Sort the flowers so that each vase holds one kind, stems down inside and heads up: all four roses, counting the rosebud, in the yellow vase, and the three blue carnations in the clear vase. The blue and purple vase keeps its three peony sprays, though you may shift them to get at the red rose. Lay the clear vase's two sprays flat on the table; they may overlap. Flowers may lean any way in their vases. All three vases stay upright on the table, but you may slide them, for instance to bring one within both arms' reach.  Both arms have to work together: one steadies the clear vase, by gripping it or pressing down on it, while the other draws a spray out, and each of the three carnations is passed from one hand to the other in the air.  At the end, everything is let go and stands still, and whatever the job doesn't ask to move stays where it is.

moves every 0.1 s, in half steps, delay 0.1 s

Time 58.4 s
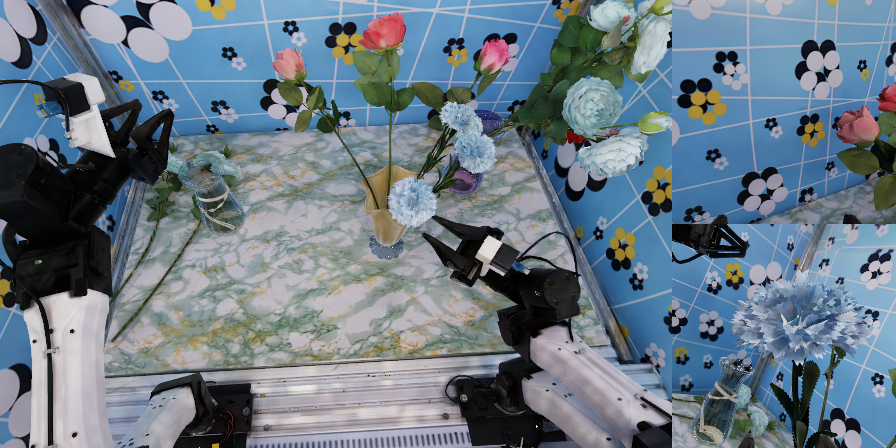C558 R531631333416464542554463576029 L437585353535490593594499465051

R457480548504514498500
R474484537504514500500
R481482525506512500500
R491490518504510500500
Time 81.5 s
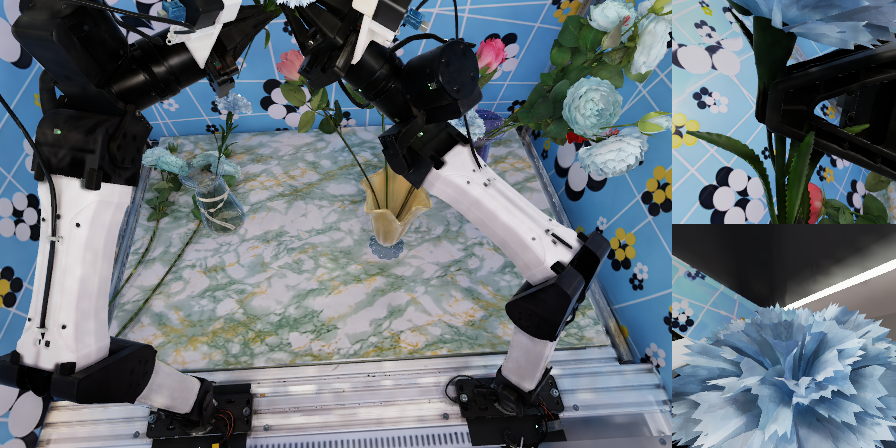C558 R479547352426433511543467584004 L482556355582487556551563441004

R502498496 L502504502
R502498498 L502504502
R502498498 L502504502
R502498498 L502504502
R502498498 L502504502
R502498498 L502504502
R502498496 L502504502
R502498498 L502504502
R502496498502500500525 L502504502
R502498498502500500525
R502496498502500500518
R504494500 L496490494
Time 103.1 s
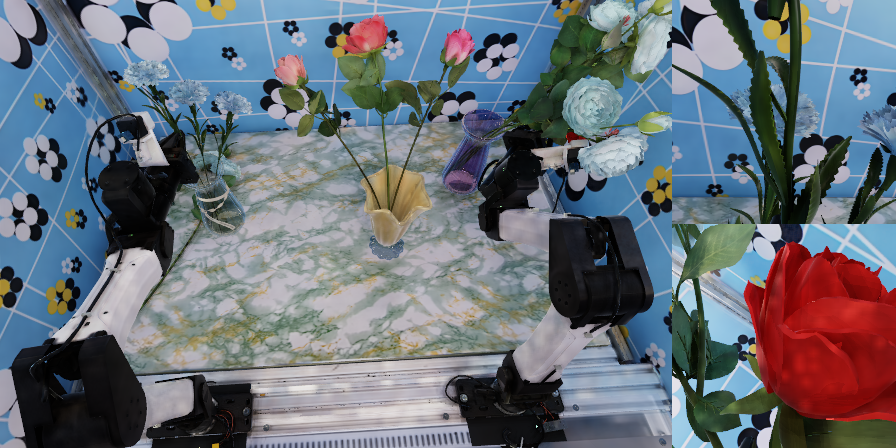C558 R606637400566476571551584481028 L424625382505498600598482494003

R502518506494500500500 L463564524497482476498
R502514504 L467548520501484480498
R502506502 L473532514505488484498
L479522513505490488498
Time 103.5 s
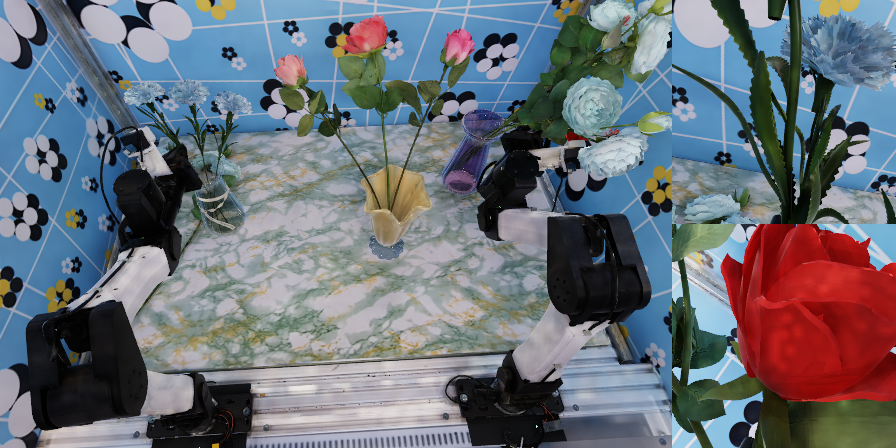C558 R606639401566478572551583479028 L419637386498504600595470503003

L486512507506494492498
L490504505506494496498
L492502502504496498498
L494504502
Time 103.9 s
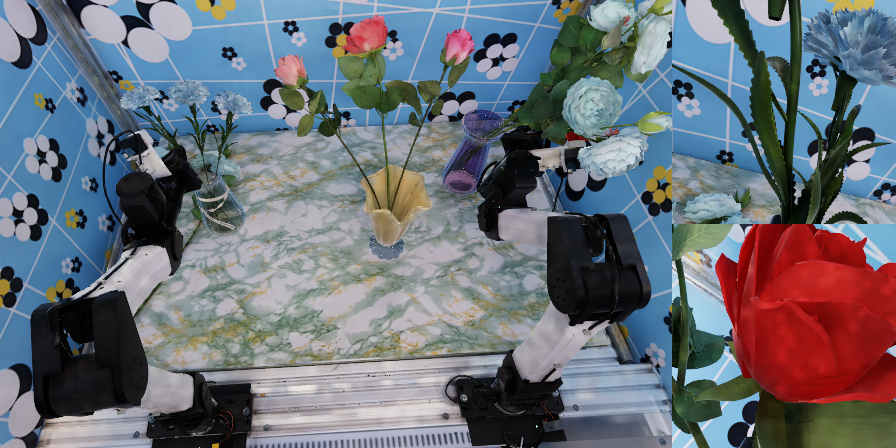C558 R606639401566478572551583479028 L418639386496503600594467505003

L496506502
L496506502
L496508502
L498508502
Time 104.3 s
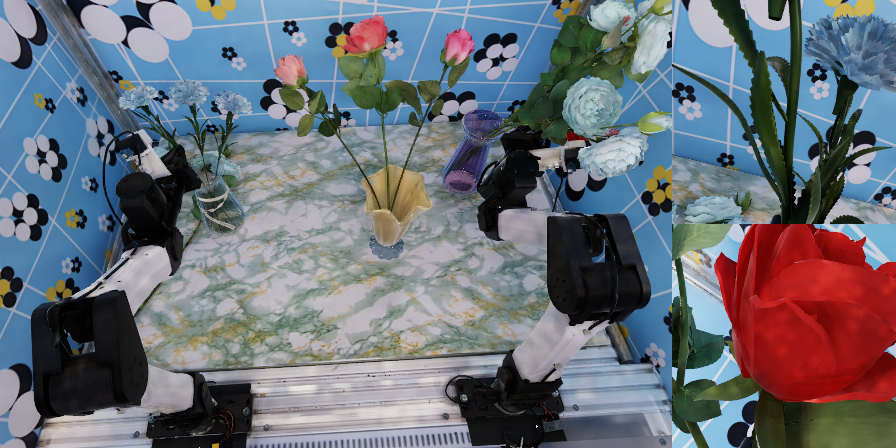C558 R606639401566478572551583478028 L417639387495502600594466505003

L498504502
hold
hold
hold
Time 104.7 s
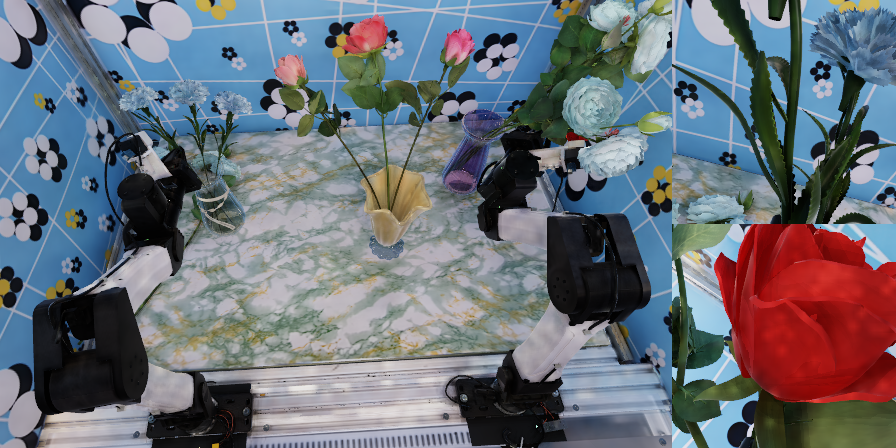C558 R606639401566478572551583478028 L417639387494502600594466506003

hold
hold
R500498498500500500472 L500500500500500500526
R500498498500500500472 L500500500500500500526
R500498498500500500490 L500500500500500500518
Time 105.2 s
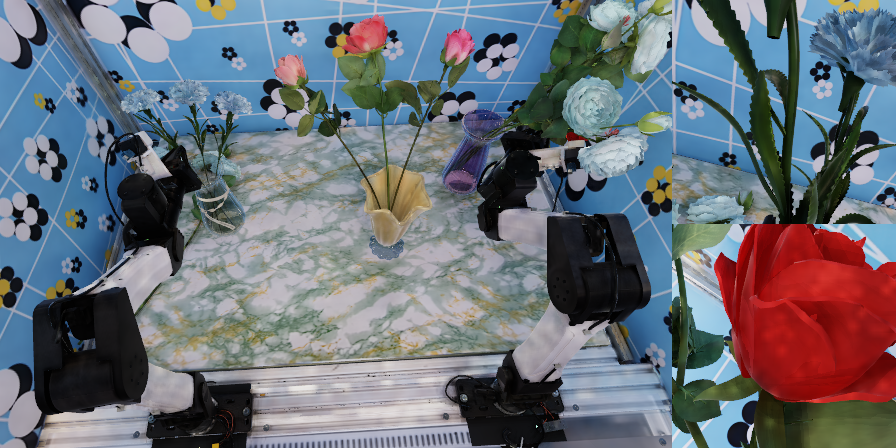C558 R606639401566478572551583479006 L417639387494502600594466506018

hold
hold
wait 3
R497486488502500498500 L501500480
R495472476506500496500 L502500462
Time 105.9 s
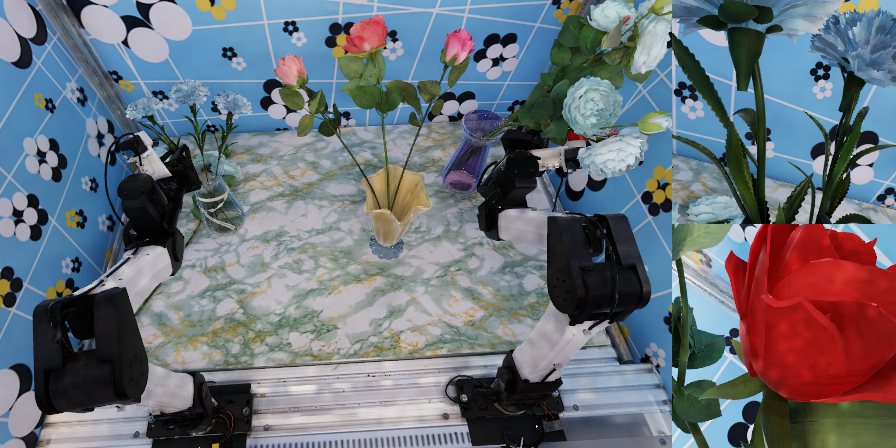C558 R606639401566478572551583479000 L417639387494502600594466506027

R494460462510498495500 L502498430
R495446448514498493500 L503482410
R497438442521500491500 L506474394
R499438442523500491500 L510482390
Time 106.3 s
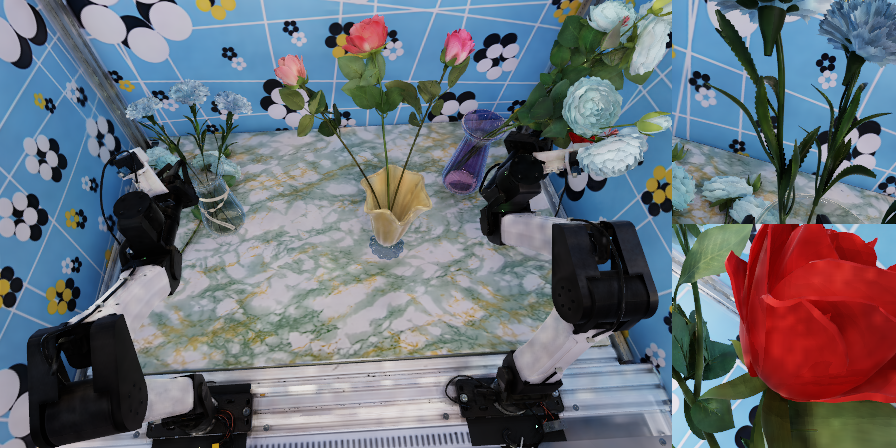C558 R606636396565476572552583481000 L416640376492502600594466508027

R506440434528498494500 L513498405
R512440425534496496500 L512508423494506500500
R531438410544494504500 L511516451492506500500
R544438400549488511500 L512520467490506499500
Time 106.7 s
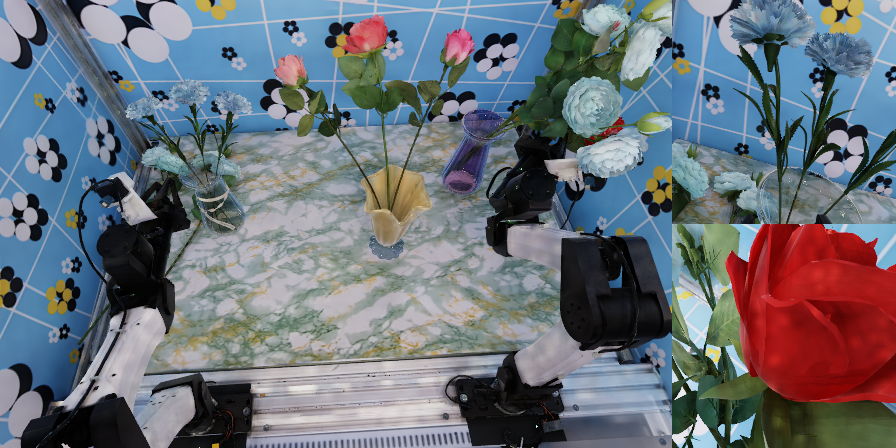C558 R608629388565466568553584491000 L416636361491497600594467508027

R558448399553486519500 L511522483490506497500
R562456403555482525500 L511518489492506498500
R561468409551482527500 L508514492494506500500
R557476411544484529500 L510510495496506500500
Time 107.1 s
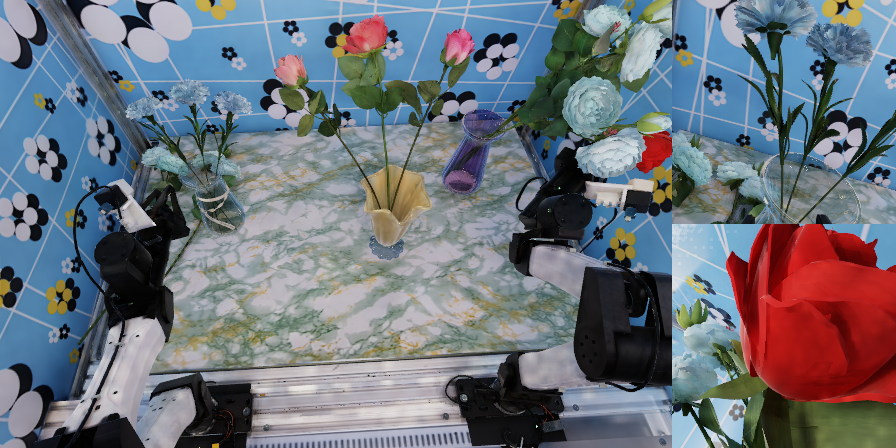C558 R619620372567457560545588513000 L416638359491500600594467508027

R547476411534488530500 L510506495496504500500
R539478410526492530500 L510506495
R531488416511496525500 L508504494
R531506422497500520500 L506504496
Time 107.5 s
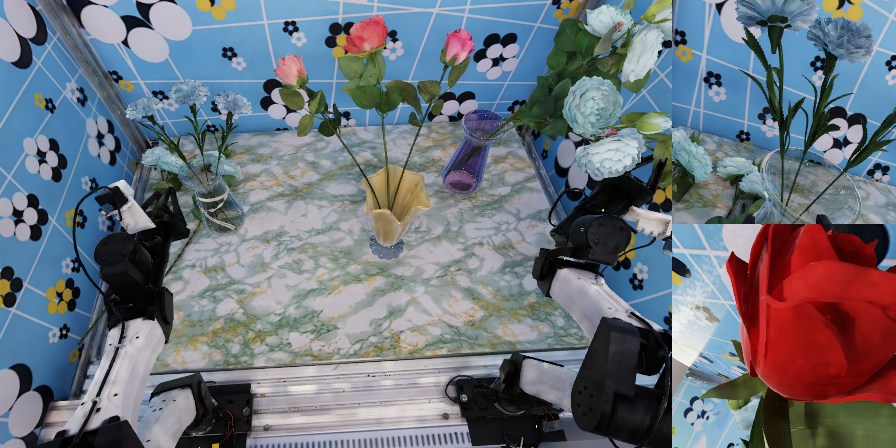C558 R629611354573453550534588533000 L417638358492501600594466508027

R523524443483500515500 L504504500
R518534459477500513500 L502502500
R511542485475498511500
R508544498477496509500
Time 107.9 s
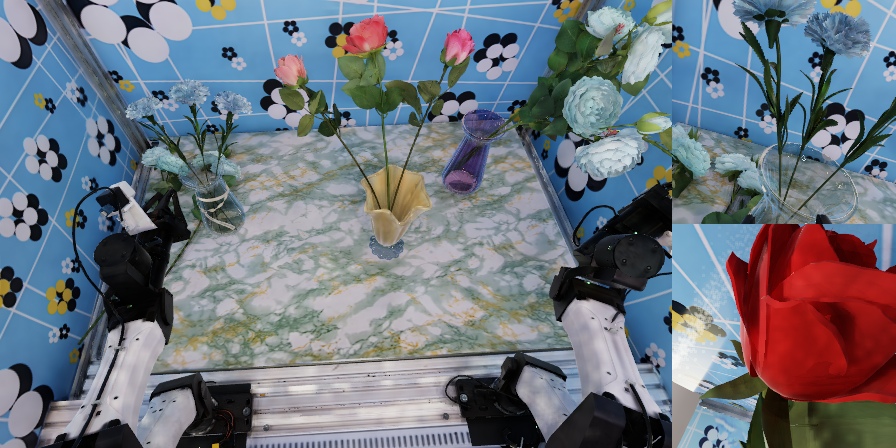C558 R633607341577457547530589533000 L417639358493502600594466507027

R504540508482496507500
R501532510488496503500
R498522508492496502500
R498516504
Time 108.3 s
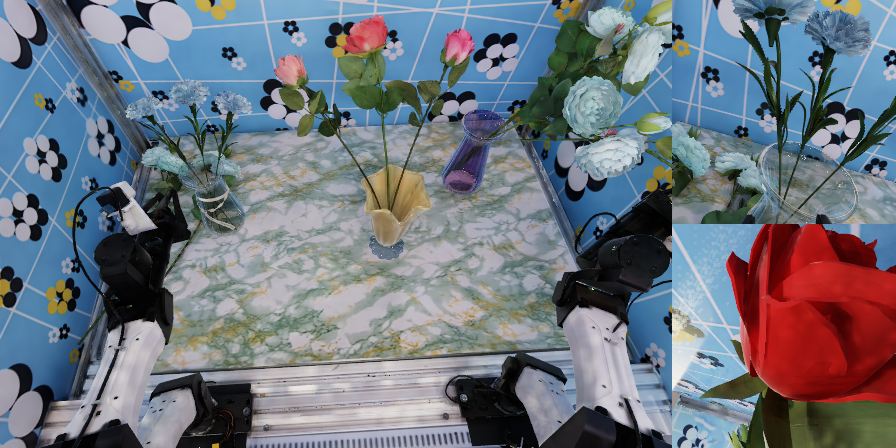C558 R634611341578462550528592527000 L417639358493502600594466507027

R498514502
R498514502
R498510500
R498504500
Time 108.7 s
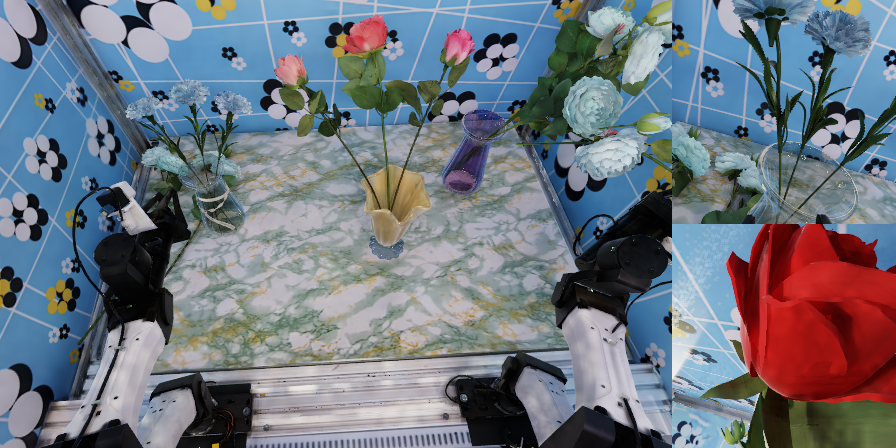C558 R634613342577463552527593525000 L417639358493502600594466507027

hold
hold
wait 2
R496502498496494496500
R492502498490488491500
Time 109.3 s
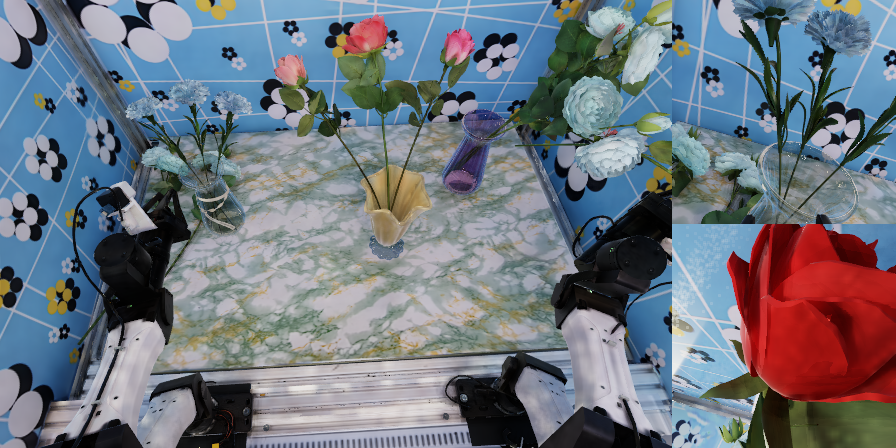C558 R633613342577463552527593525000 L417639358493502600594466507027

R486502495481480485500
R480502501473472480500
R476502507467464478500
R473504514463460480500
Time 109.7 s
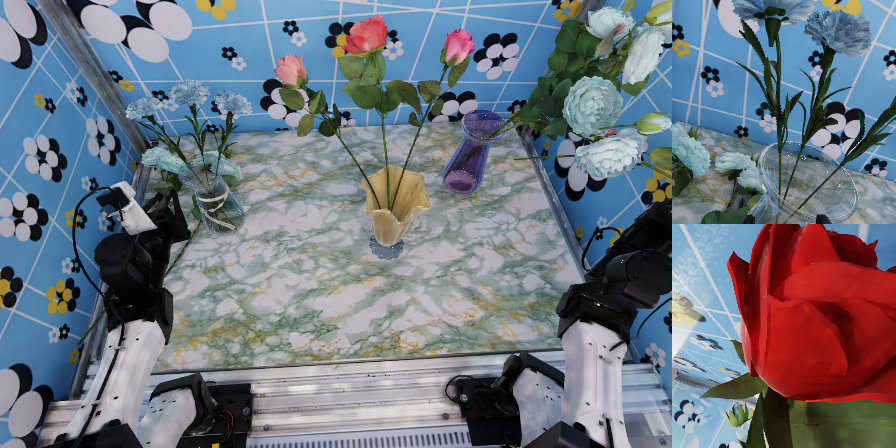C558 R632612338571461559532592522000 L417639358493502600594466507027

R473502520463458482500
R469490520465454482500
R463466514469452480500
R459456510469452480500
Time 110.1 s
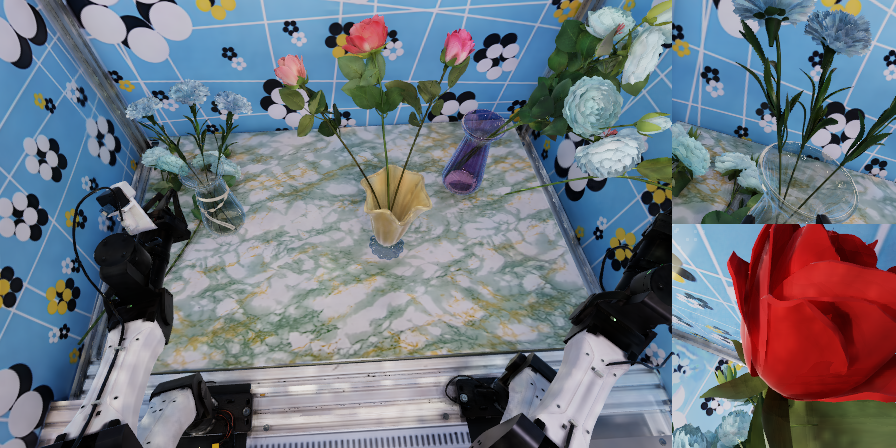C558 R631613337557467575537592513000 L417639358493502600594466507027

R454446507469450482500
R452446505467448484500
R450436503465444488500
R444430503461442490500
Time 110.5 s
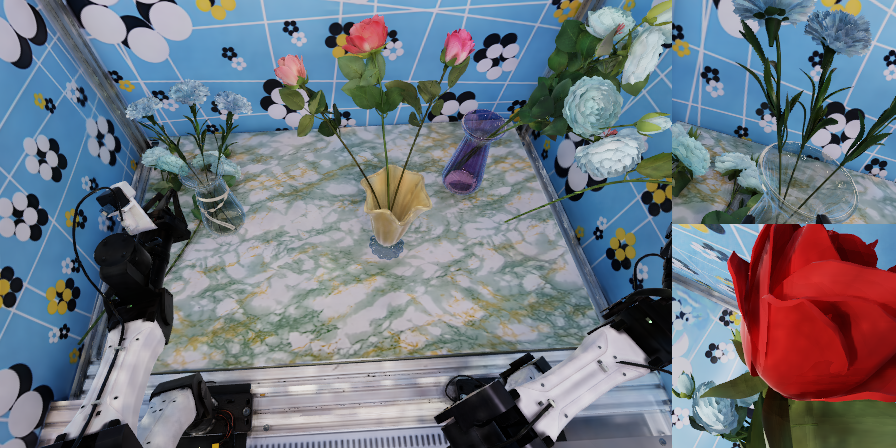C558 R626605335538474589543590508000 L417639358493502600594466507027

R436422506462442494500
R429420508464446496500
R433430512468454500500
R441442515472462502500
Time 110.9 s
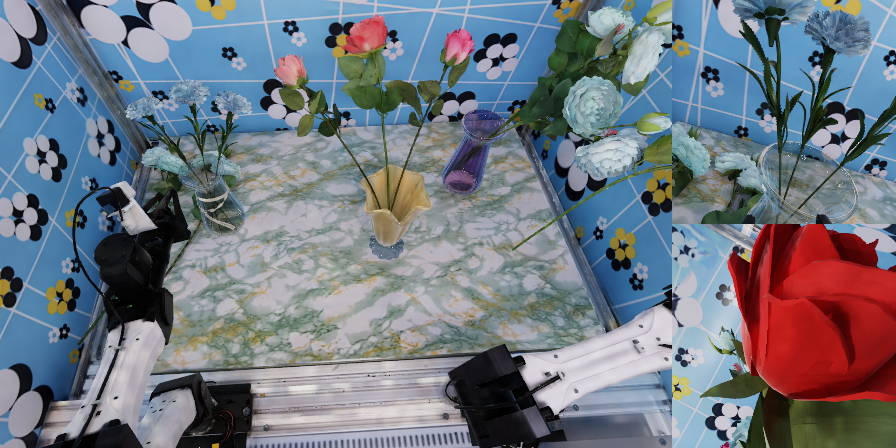C558 R617590334513488598546588504000 L417639358493502600594466507027

R447452521476470507500
R450456527477474509500
R446456537480480507500
R445456543482486505500
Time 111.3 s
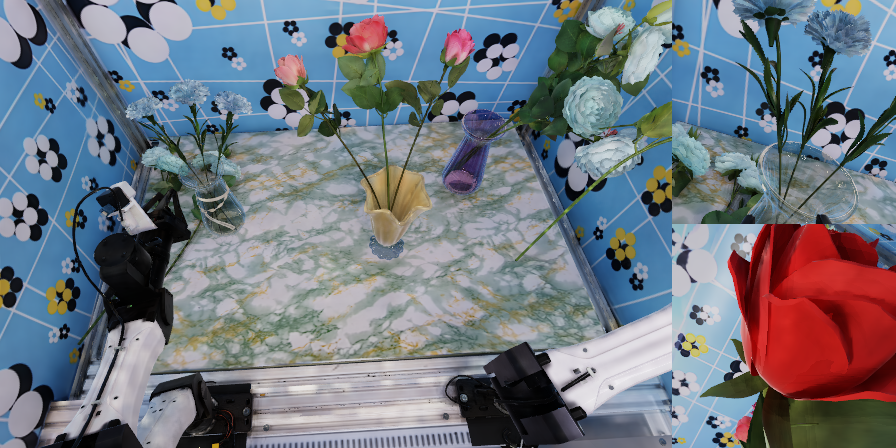C558 R607577336495498600547588504000 L417639358493502600594466507027

R443468555486496503500
R446472565488506501500
R450480563492518500500
R466482562496530496500
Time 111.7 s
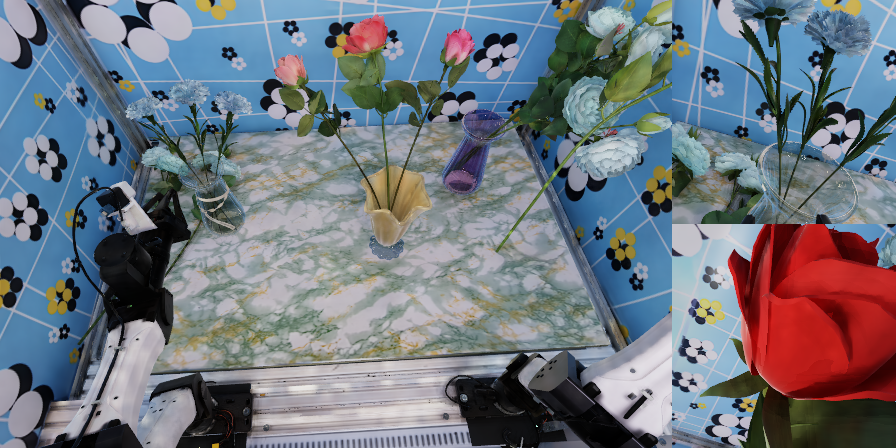C558 R592569345481504598545589505000 L417639358493502600594466507027

R479492557498538496500
R487494551502544494500
R492494544506548494500
R494494538508550492500
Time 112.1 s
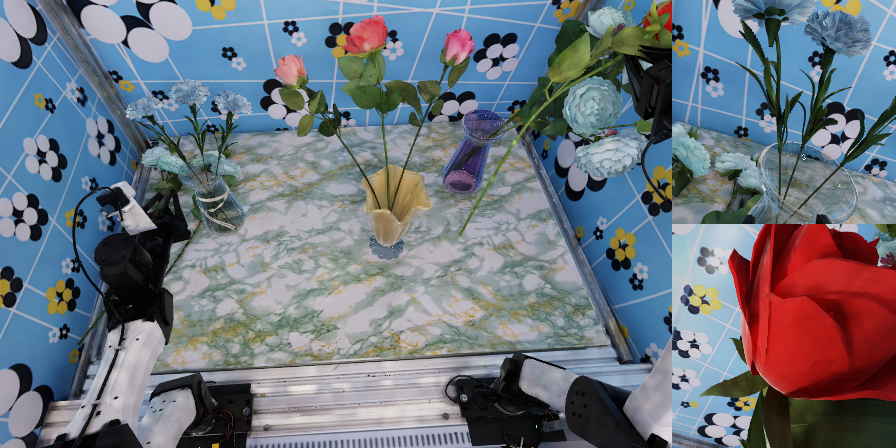C558 R579570354484507598548588502000 L417639358493502600594466507027

R494496532513550491500
R493492526517552489500
R493492518519550487500
R493490514521550487500
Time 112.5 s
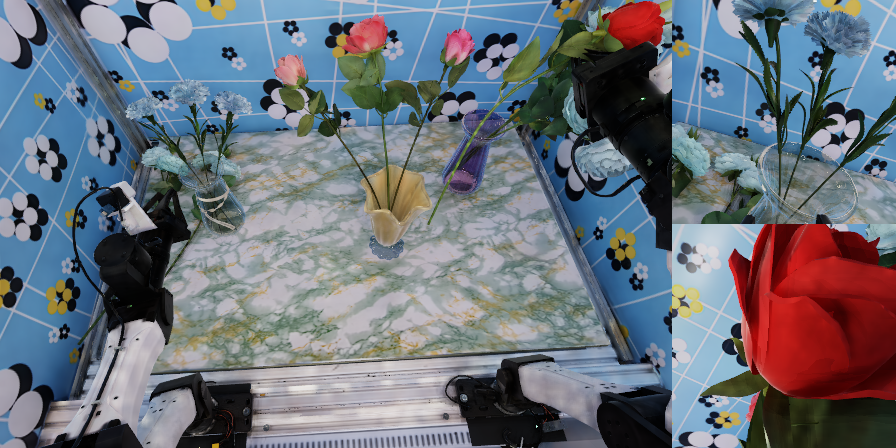C558 R568575359494508599552585496000 L417639358493502600594466507027

R504488508521546487500
R506486502519542489500
R516480499516534493500
R520474493516528495500
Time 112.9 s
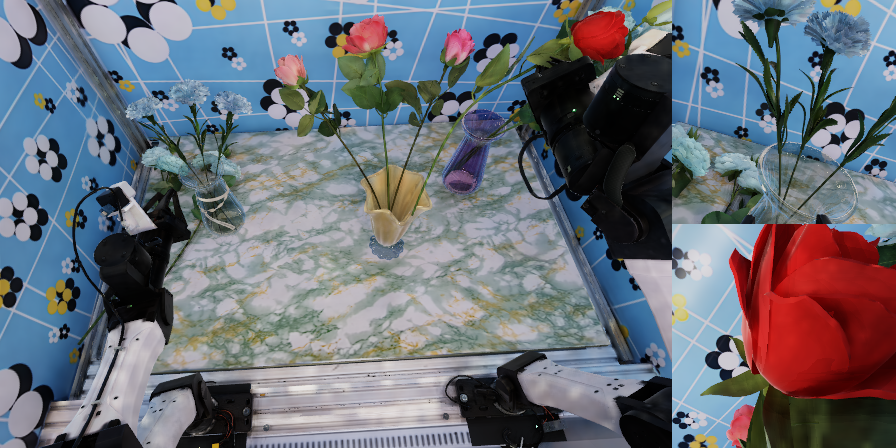C558 R563579362508504600558581492000 L417639358493502600594466507027

R522474493514522499500
R518478493510516499500
R514480495508510498500
R512482495506508498500
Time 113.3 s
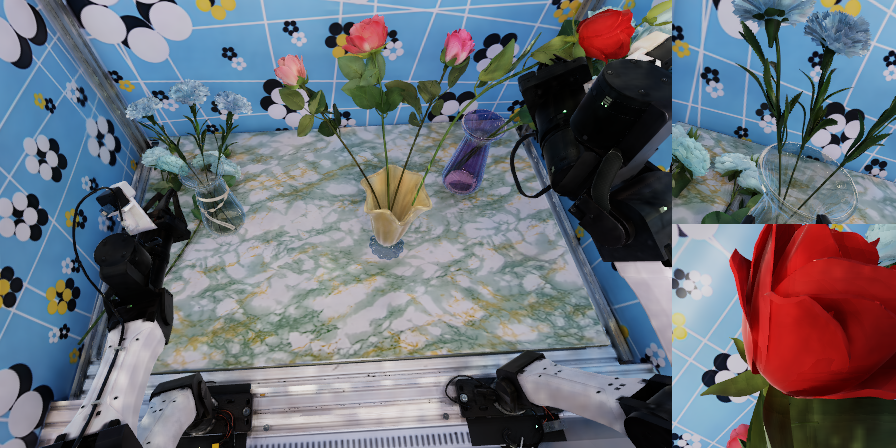C558 R564578363515500599559580491000 L417639358493502600594466507027

R510484495506506498500
R510486497506506498500
R508488496504506500500
R504492498
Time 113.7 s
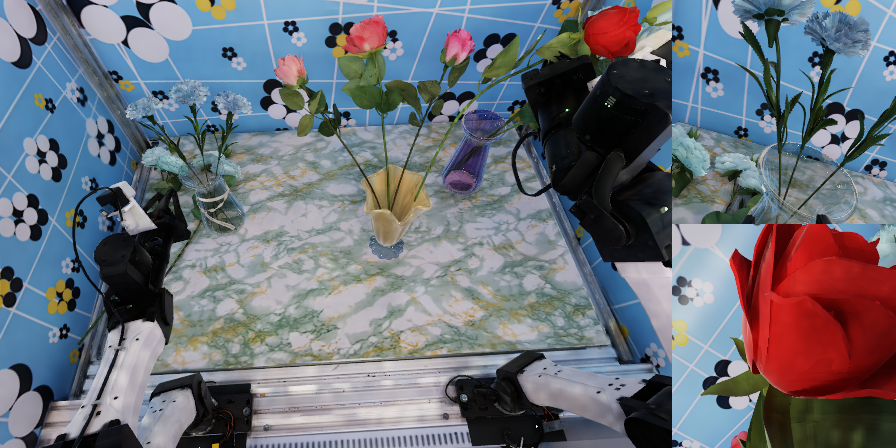C558 R565576362517498599559580491000 L417639358493502600594466507027

hold
hold
hold
hold
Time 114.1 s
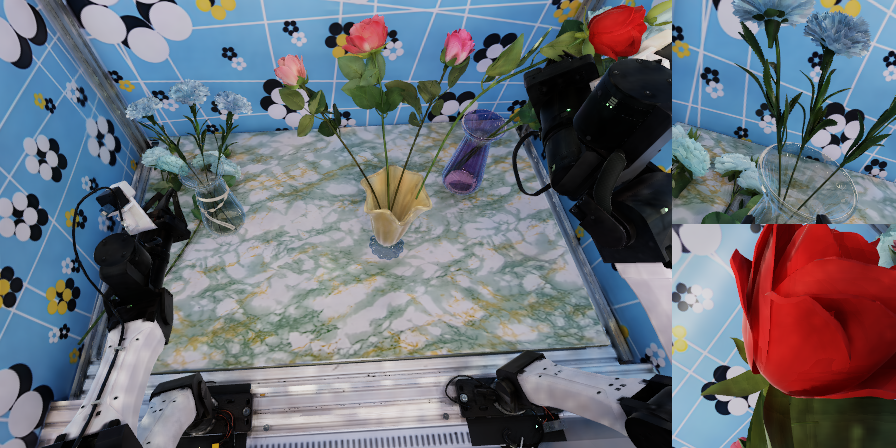C558 R566576362519498598559580490000 L417639358493502600594466507027

hold
hold
hold
hold
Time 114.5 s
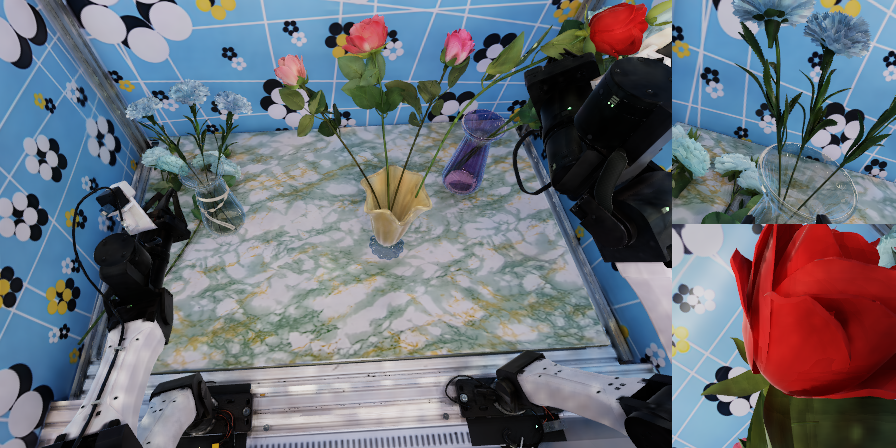C558 R566575362519497598559581491000 L417639358493502600594466507027

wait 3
R498514500502500502500
R494524500506504502500
R492546500510508505500
R492558498512512505500
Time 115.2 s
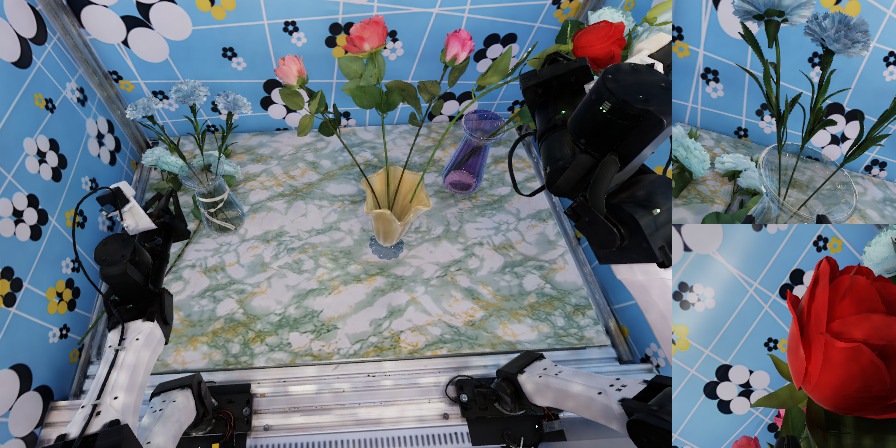C558 R564578363519497598558581492000 L417639358493502600594466507027

R498562496516514507500
R502558492518516507500
R507558488520516507500
R507560486520516505500
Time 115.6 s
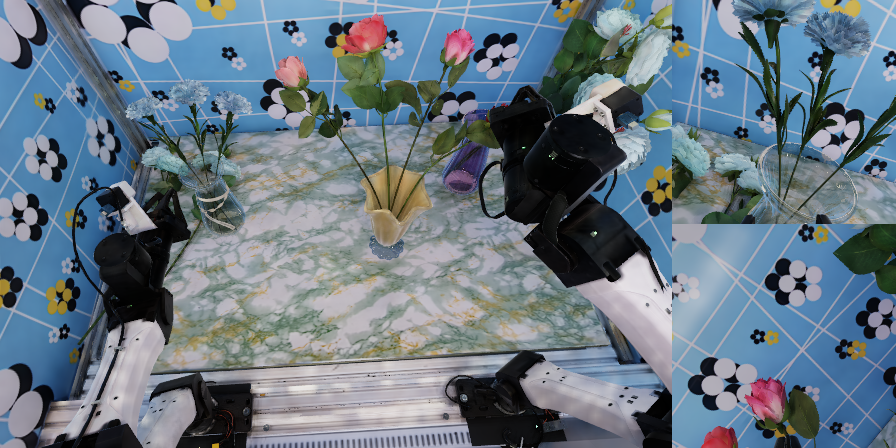C558 R561591363522494597558581492000 L417639358493502600594466507027

R509564484518514505500
R509568484516514505500
R509572482514512505500
R509578482514510505500
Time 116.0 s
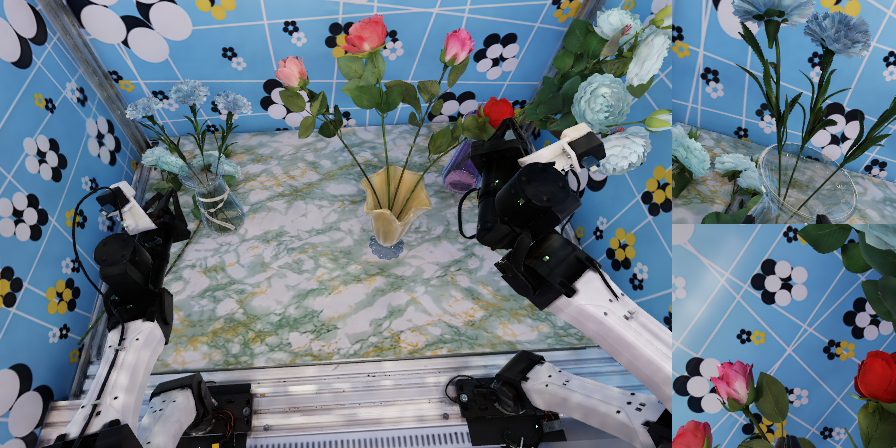C558 R561604362527489596557582493000 L417639358493502600594466507027

R509578482512510505500
R509576482510508505500
R509560482508506506500
R509552484506504506500
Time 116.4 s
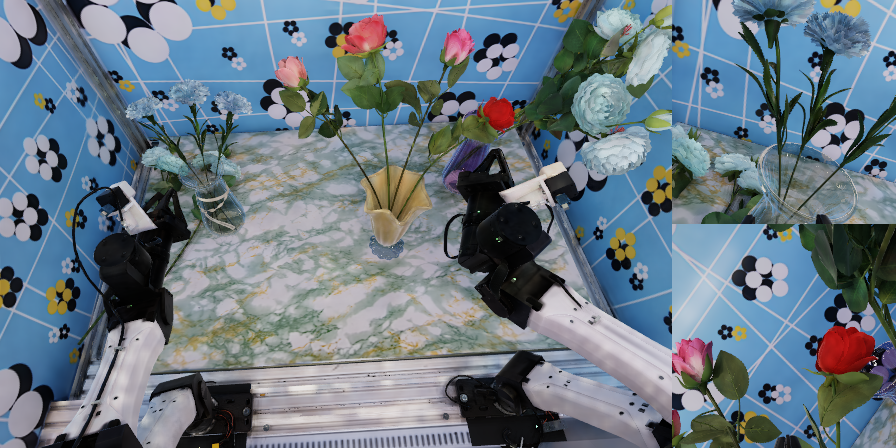C558 R561618360531486594557582493000 L417639358493502600594466507027

R507540488506504506500
R504536492
R502526494
R502518496
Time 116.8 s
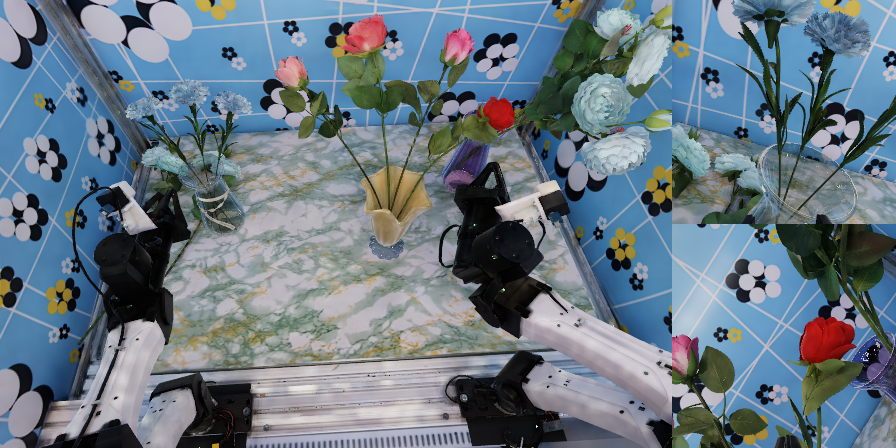C558 R561623359533485593554584495000 L417639358493502600594466507027

R502516498
R502516498496500496500
R502520500494500494500
R502520500494500494500
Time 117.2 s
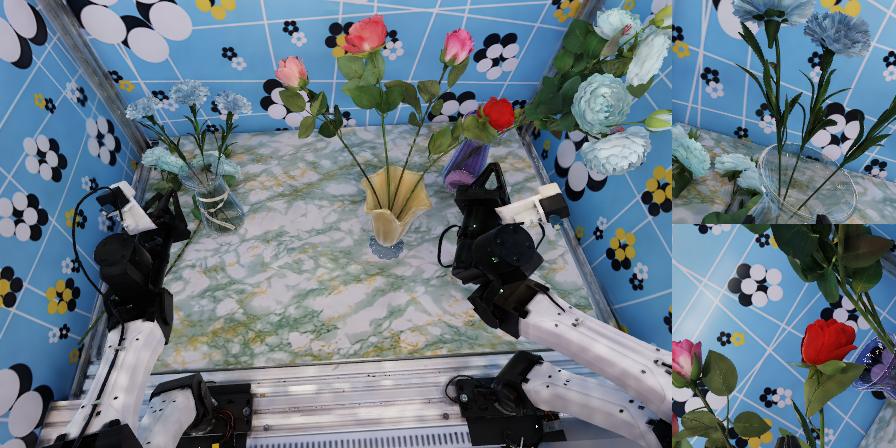C558 R561623359534484593552585496000 L417639358493502600594466507027

R502518500494500494500
R502510500
R502506500
hold
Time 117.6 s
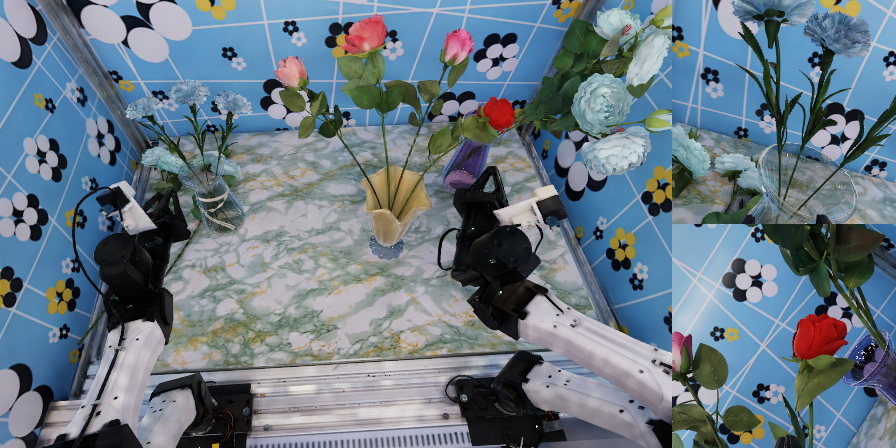C558 R561625359533485593554584494000 L417639358493502600594466507027

hold
hold
hold
hold
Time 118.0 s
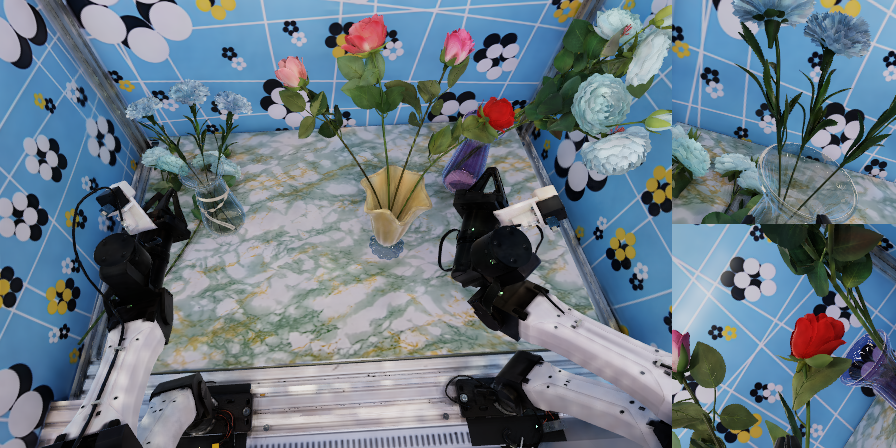C558 R562626358533485593555584494000 L417639358493502600594466507027

R498504504502492502528
R500510508504484502528
R501518516506474502519
R501524522510464505500
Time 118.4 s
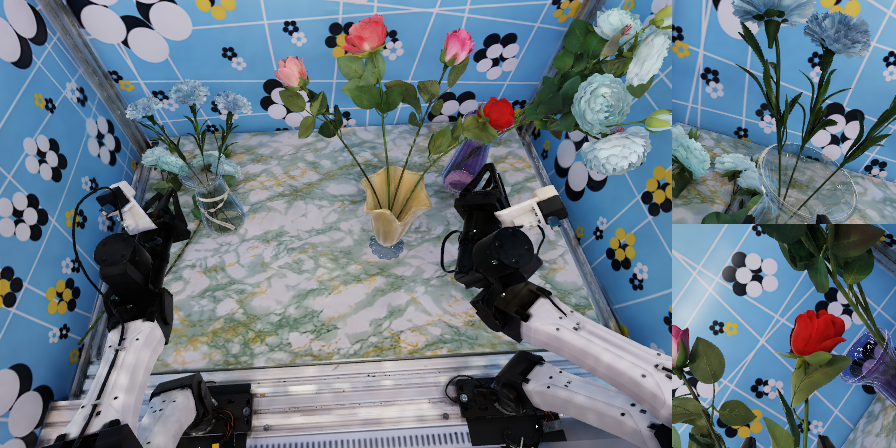C558 R562627359530485594556583496027 L417639358493502600594466507027

R493526526510458507500
R485524525510452507500
R477516525512450509500
R477512523513448511500
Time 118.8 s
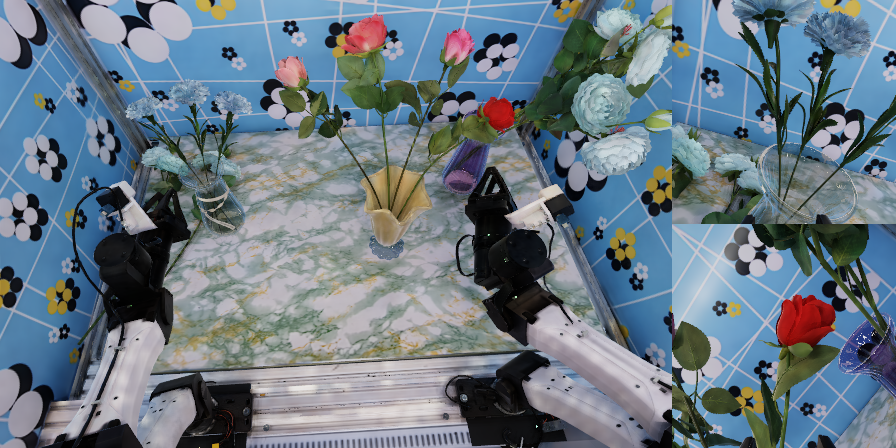C558 R565633362516484597556583504027 L417639358493502600594466507027

R475508523515448511500
R473506524515448511500
R470502526517446511500
R470496526519446511500
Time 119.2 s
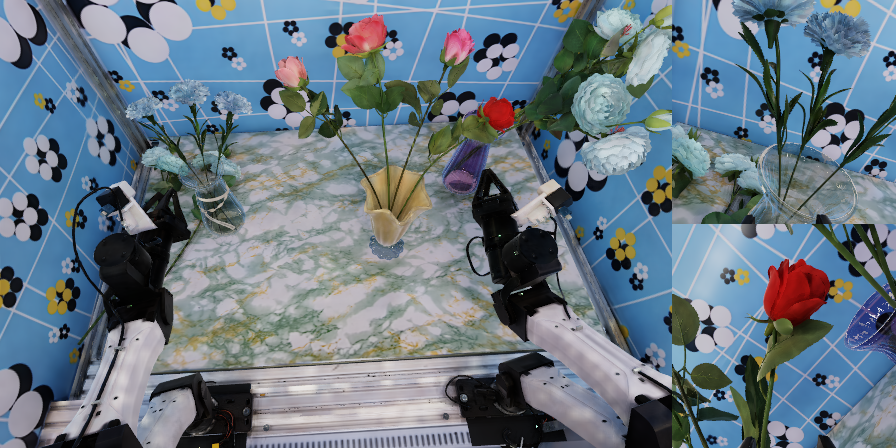C558 R565640366497484599552584515027 L417639358493502600594466507027

R468490534521446511500
R466482542523444511500
R457460558526454509500
R452430569528464510500
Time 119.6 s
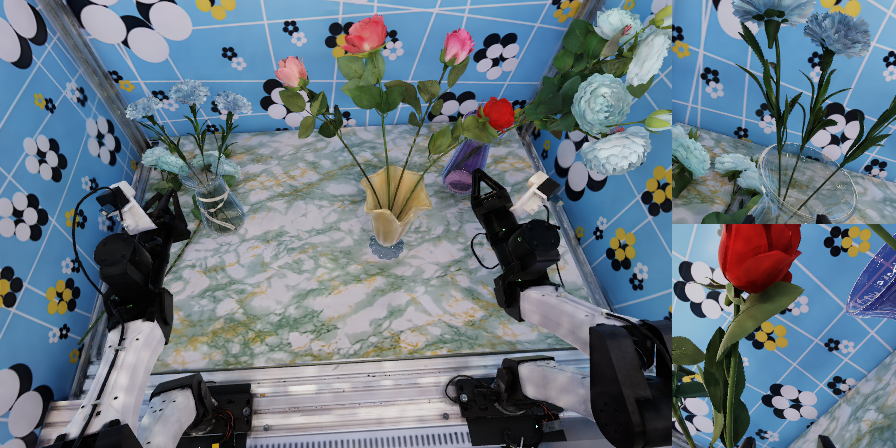C558 R563648374477485596545586524027 L417639358493502600594466507027

R454408562530476508500
R461416552526486507500
R472444536518492507500
R480464531512496507500
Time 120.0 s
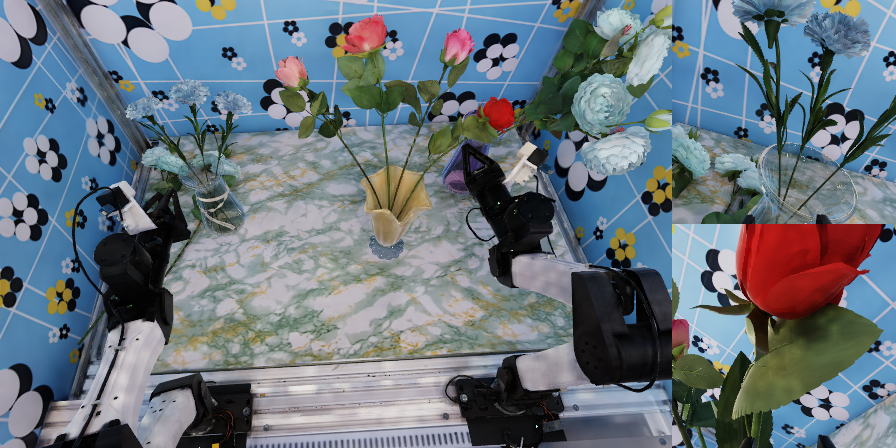C558 R557640384467477591540584536027 L417639358493502600594466507027

R491472520508498506500
R495474512508500506500
R498474508508500506500
R498478506508500506500
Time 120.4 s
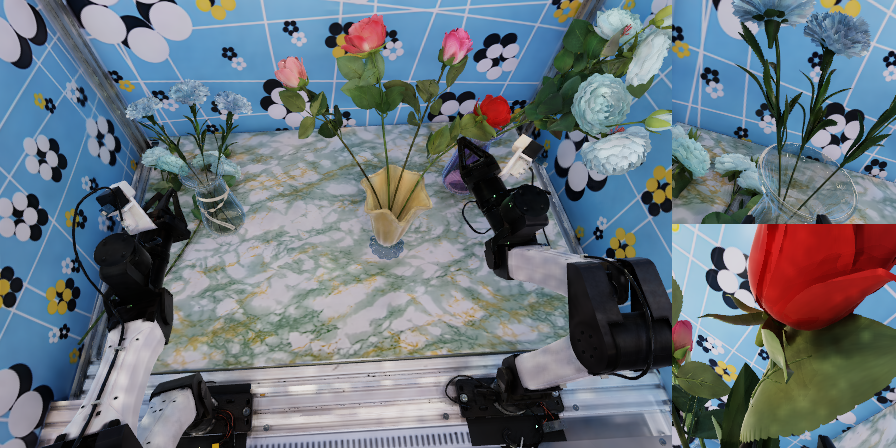C558 R556639386466476591539584537027 L417639358493502600594466507027

R498478506508500506500
R498478506508500506500
R498478506508500504500
R500482502506500504500
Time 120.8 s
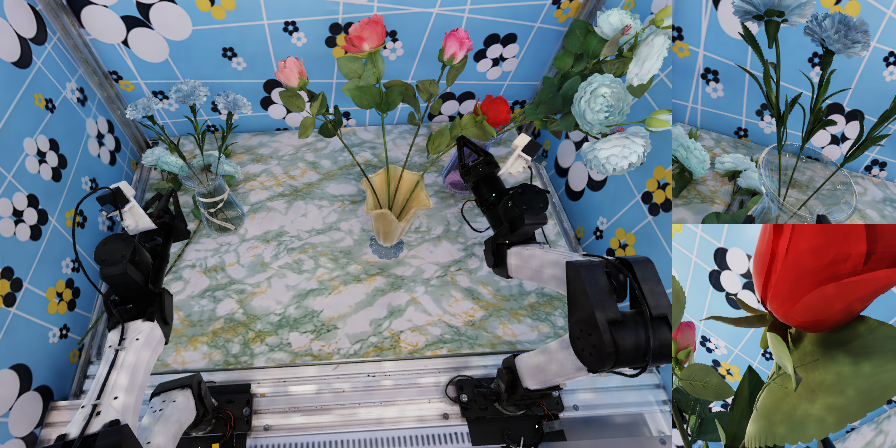C558 R555638386465474590538584539027 L417639358493502600594466507027

R502490500
hold
hold
hold
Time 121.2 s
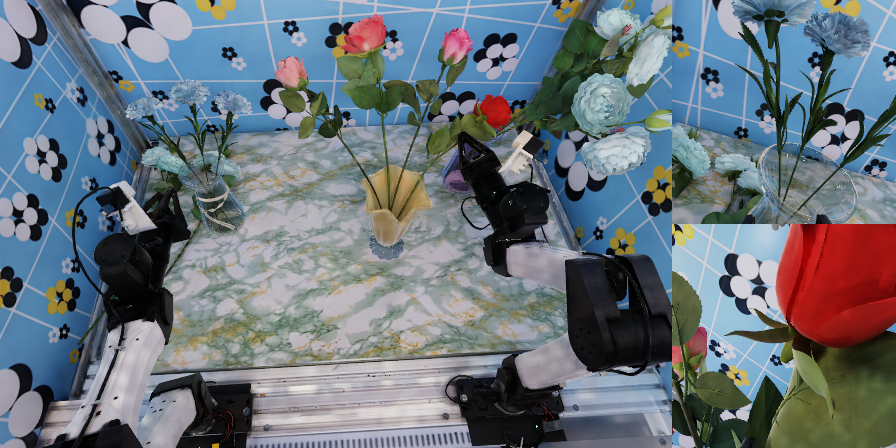C558 R555636387466471589536584541027 L417639358493502600594466507027

R500504502
hold
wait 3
R500502500498500498472
R500502500498500498472
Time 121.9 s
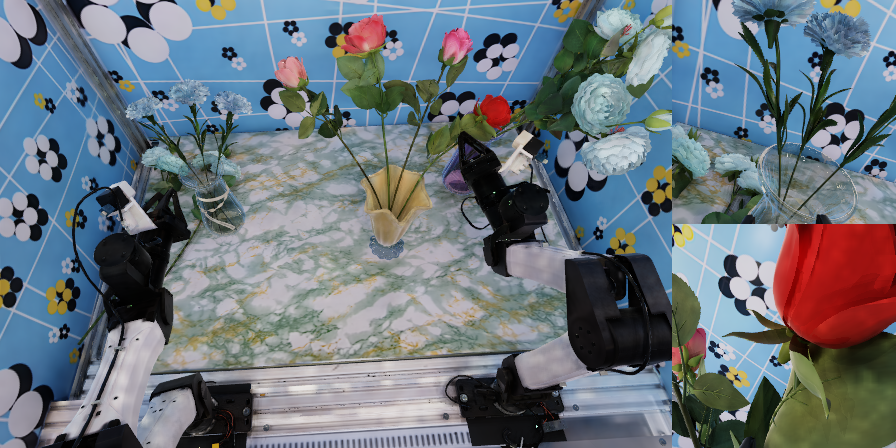C558 R555636387466471590536584541019 L417639358493502600594466507027

R500502500498500498490
hold
hold
hold
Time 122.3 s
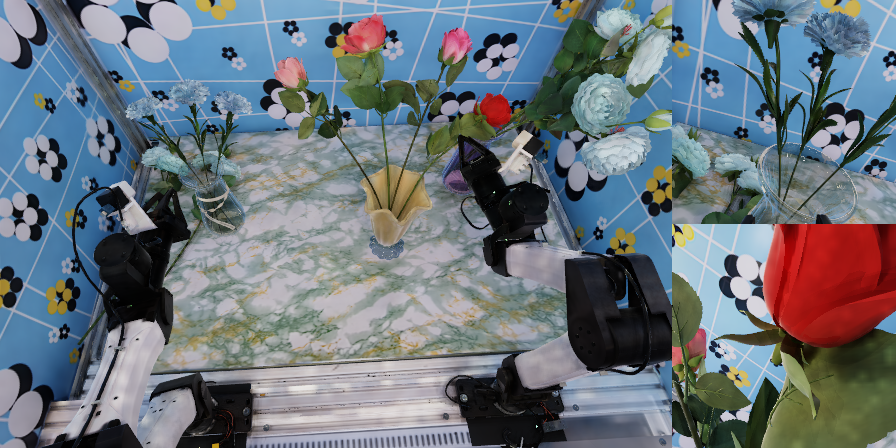C558 R555636387466471589536584541004 L417639358493502600594466507027

hold
hold
R500486498
R498470496
R496454496
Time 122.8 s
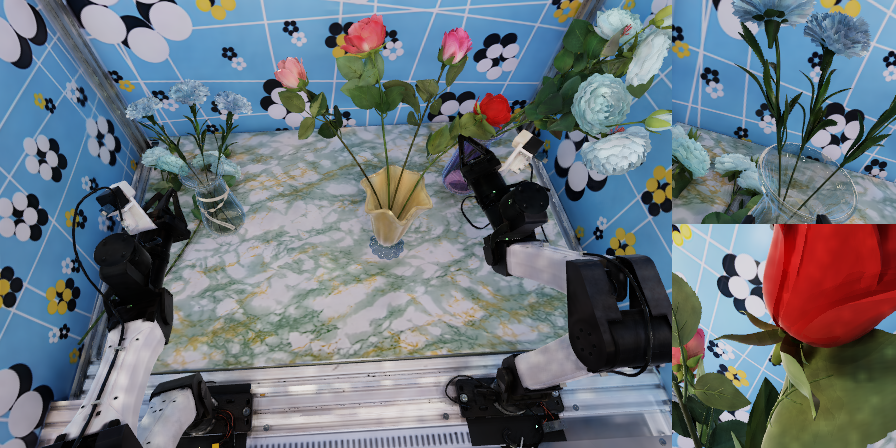C558 R555636387466473590537584539004 L417639358493502600594466507027

R494440494
R494446494
R494458494
R496476496
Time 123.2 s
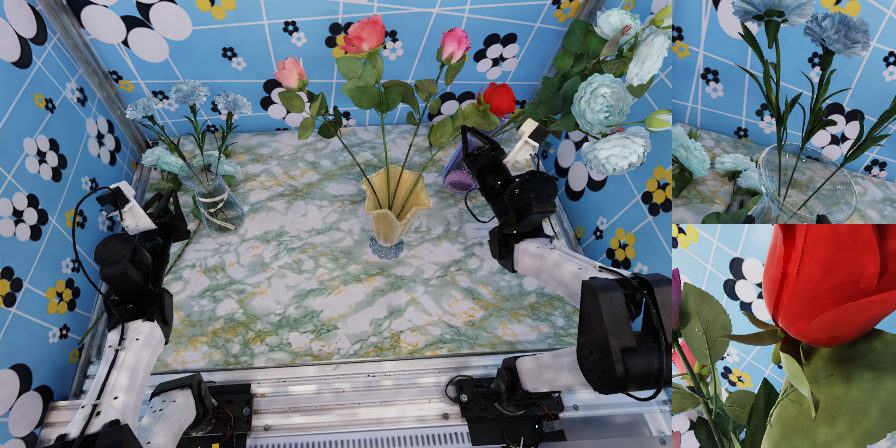C558 R555629386465474590538584539004 L417639358493502600594466507027

R498482498
R498480496506500502497
R496476494508500502497
R496476494510500503497
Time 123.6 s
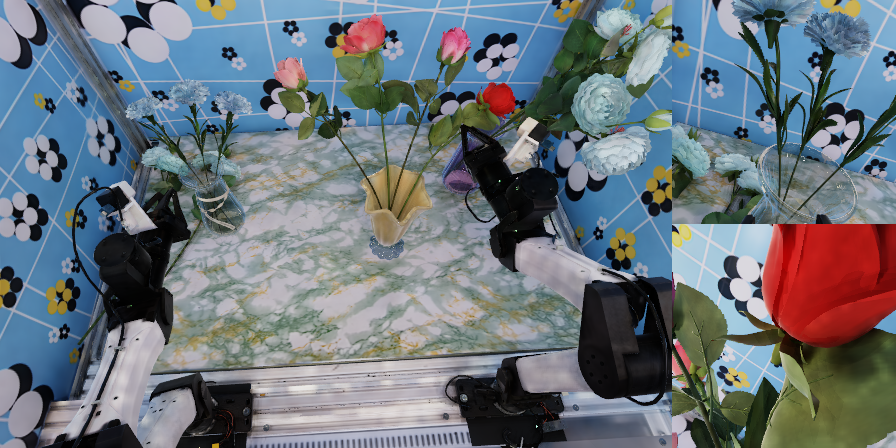C558 R555630387466476591538585537004 L417639358493502600594466507027

R496474494510500503497
R498474494510500503497
R500476494510500503497
R502480494508500502497
